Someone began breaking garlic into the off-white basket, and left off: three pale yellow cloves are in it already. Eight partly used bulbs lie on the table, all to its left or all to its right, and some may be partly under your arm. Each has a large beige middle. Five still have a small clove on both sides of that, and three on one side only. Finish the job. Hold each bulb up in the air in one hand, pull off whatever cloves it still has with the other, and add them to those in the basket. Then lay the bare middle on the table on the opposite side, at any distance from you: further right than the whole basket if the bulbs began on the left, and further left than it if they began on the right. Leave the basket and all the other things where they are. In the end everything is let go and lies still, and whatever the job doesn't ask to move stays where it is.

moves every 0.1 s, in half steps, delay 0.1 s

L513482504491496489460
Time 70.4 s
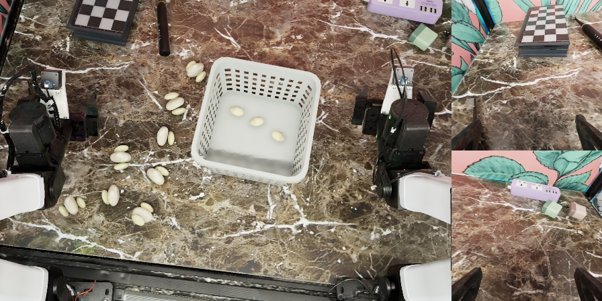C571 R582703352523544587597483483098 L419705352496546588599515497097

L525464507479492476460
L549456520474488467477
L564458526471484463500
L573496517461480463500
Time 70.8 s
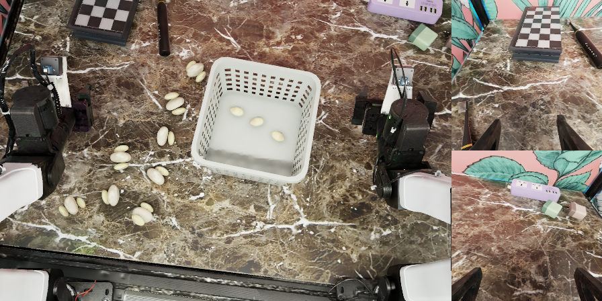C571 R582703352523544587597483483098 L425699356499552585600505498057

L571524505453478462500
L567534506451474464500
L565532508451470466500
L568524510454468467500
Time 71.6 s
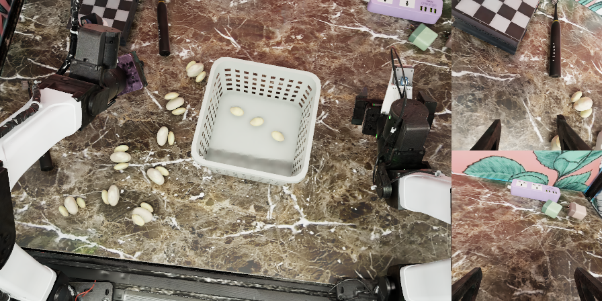C571 R582703352523544587597483483098 L451700365508579561594474521057

L573520503450468474500
L573520501451466476500
L572520499449466476500
L572520495447466480500
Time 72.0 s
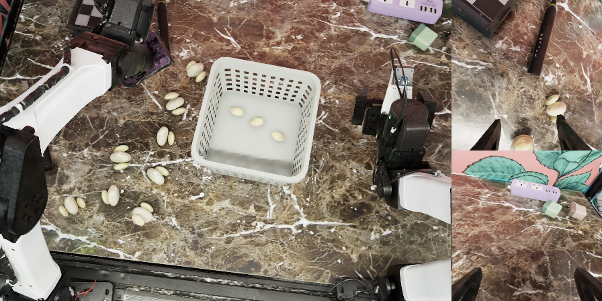C571 R582703352523544587597483483098 L464701370512588546586468539057

L567520492449466482500
L544520482458474489500
L533520476459476493500
L528518478461478495500
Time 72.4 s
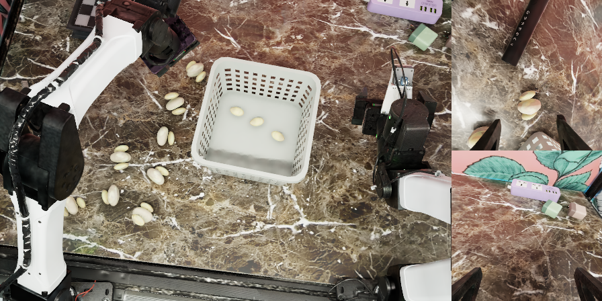C571 R582703352523544587597483483098 L475702373515593532577468555057

L531514486465480494500
L526516481467482496500
L517516472472488499500
L507522473478492501500
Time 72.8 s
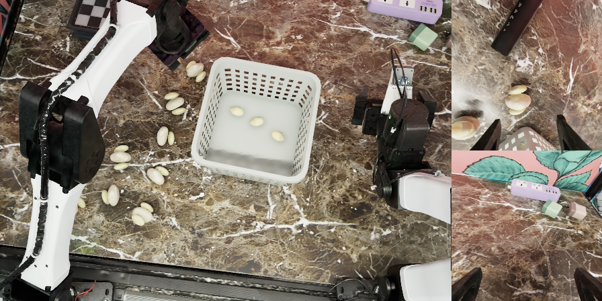C571 R582703352523544587597483483098 L481702375517596523570472565057

L499526474484496502500
L498528482488496503500
L498534486490498503500
L499536488490498503500
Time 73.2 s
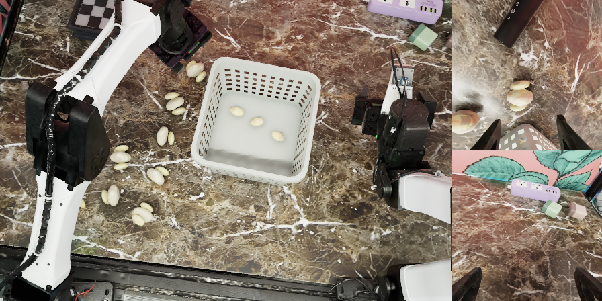C571 R582703352523544587597483483098 L481703374517597519569474568057

L501538488492498503500
L501532490492498503500
L501526492492498503500
L501518494
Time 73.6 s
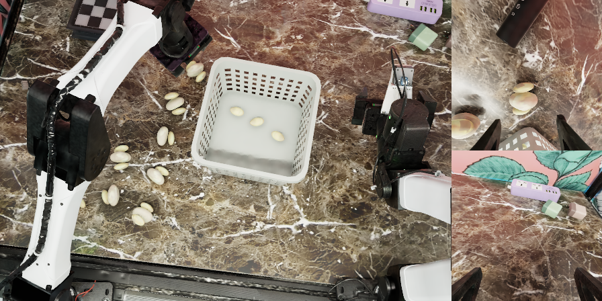C571 R582703352523544587597483483098 L481706373516597518569476568057

L501516494
L501514494
L501510494
L499510494
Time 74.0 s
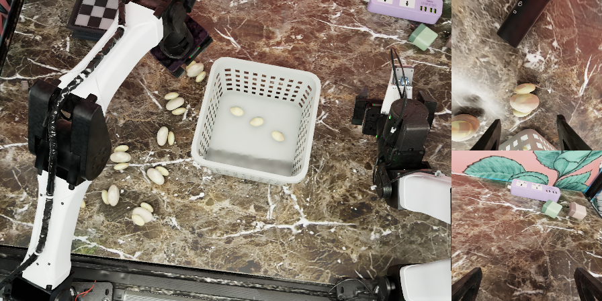C571 R582703352523544587597483483098 L481707373516597517569476569057

L500506496
L498502496
hold
hold
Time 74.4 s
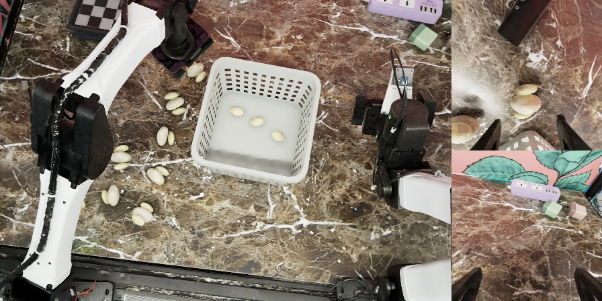C571 R582703352523544587597483483098 L481708372515598516568478569057

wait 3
L502514502
L502524504498502500500
L505534505496502502500
L505540507
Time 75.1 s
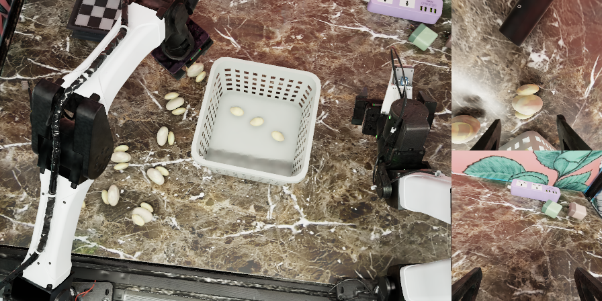C571 R582703352523544587597483483098 L481709372515598515569479570057

L505532505
L504522503498500502500
L505514507
L505518509
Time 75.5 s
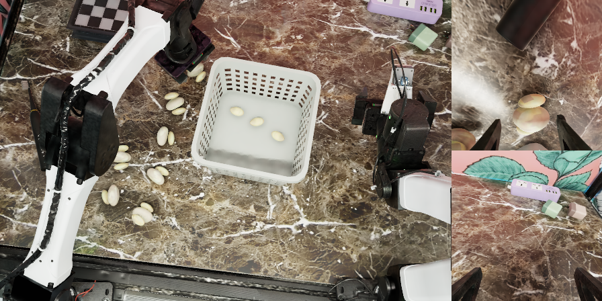C571 R582703352523544587597483483098 L482714373514598513569481570057

L503520506
L503518506
L503510506
L503506508
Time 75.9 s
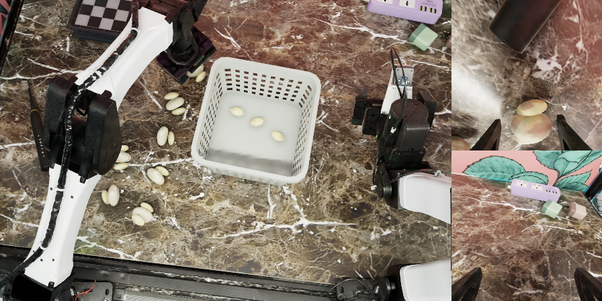C571 R582703352523544587597483483098 L482717373514598511569482570057

L501504506
L501504506
L501504506
L500504504
L500504504
L498506502
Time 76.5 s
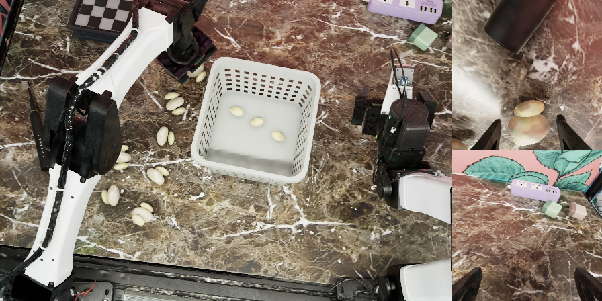C571 R582703352523544587597483483098 L483717373514598513569481570057

L498506500
L498506498
L498506496
L498506496
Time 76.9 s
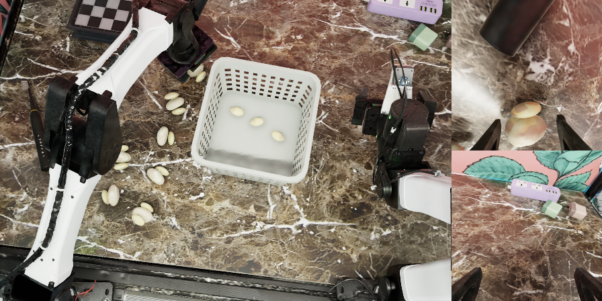C571 R582703352523544587597483483098 L483717374514598514569480570057

L498506496
L500504496
hold
hold
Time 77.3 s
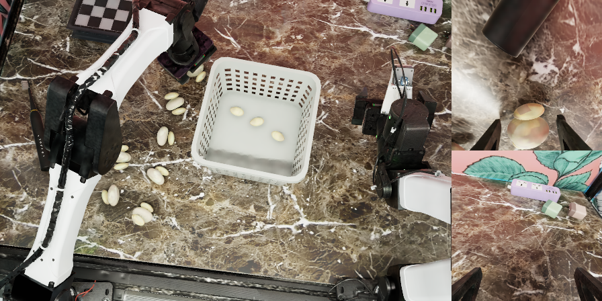C571 R582703352523544587597483483098 L482717374514598513569481570057

hold
hold
L500498502498500500460
L500498502498500500460
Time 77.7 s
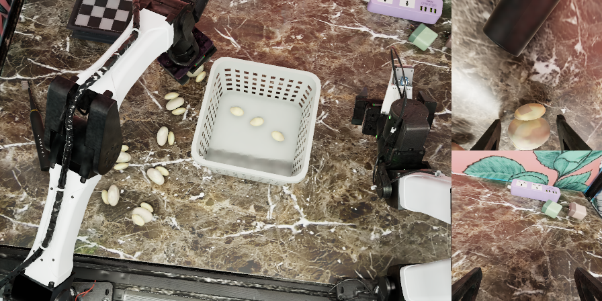C571 R582703352523544587597483483098 L482718373513598513569482570048

L500496502500500500461
L500498498498500500461
L498498498498500500461
R476486487497494508460 L500470498501498494490
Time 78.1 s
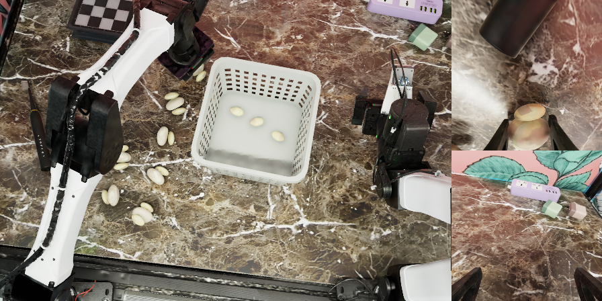C571 R582703352523544587597483483098 L483718374513598513569482570040

R453472476496488517460 L500442498502496488490
R453470476498488516460 L502440500502498488490
R442468471496486519474 L502418486505496479490
R437484462488486520484 L499396478510492470490
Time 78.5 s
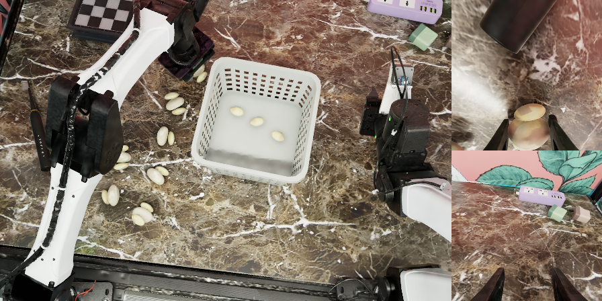C571 R577698350517544588598489487043 L483718373515598511569482571040

R426480455487486522500 L494376470514488464490
R447482466490490517500 L501384496520490467490
R448484468490492515500 L505400491522490465490
R444480469488492518500 L503426473520490463490
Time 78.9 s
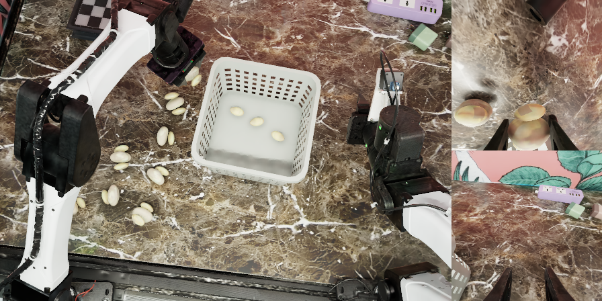C571 R567695344505549587600497496034 L481705366525596514562473573040

R427464465492490519500 L497438446513490460490
R449462478496496517500 L503434473518492466490
R451468476496498515500 L508420485523492461490
R448474472492498515500 L509420479525492459490
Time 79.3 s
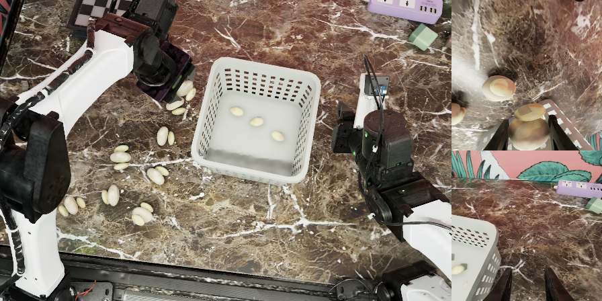C571 R557691339495552585600505503034 L479704356534593513556469577040

R431468464492494519500 L500426454519490457490
R453464478496498515500 L504430471518492466490
R453468478496498517500 L507424477520492463490
R448474474494498517500 L508426471519494459490
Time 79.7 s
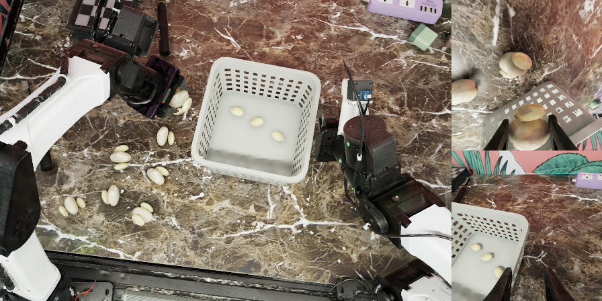C571 R547688334486555582599512509034 L477699347545587518547459578040

R429472466494494519500 L500430448517492458490
R449468478498498514500 L504432467516494464490
R451466480498500516500 L510428468517494462490
R447468476496500517500 L512432464517496460490
